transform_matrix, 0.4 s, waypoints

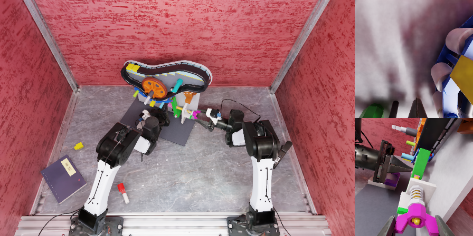R 476 -112 106, 39 92 -2, 88 -36 32, 46. L 533 52 103, 95 -31 0, 11 33 94, 0. Camera -132 21 962, 57 -3 -82, -1 -100 3
right matrix: -0.290 0.876 0.386 0.476 0.138 -0.360 0.923 -0.112 0.947 0.321 -0.016 0.106; gripper: 0.046
left matrix: 0.288 0.107 0.952 0.533 0.891 0.334 -0.308 0.052 -0.351 0.937 0.000 0.103; gripper: 0.000

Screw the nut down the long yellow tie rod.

right matrix: 0.531 0.757 0.381 0.477 -0.208 -0.319 0.925 -0.112 0.822 -0.570 -0.012 0.108; gripper: 0.000
left matrix: 0.286 0.113 0.952 0.534 0.892 0.332 -0.307 0.052 -0.351 0.936 -0.006 0.103
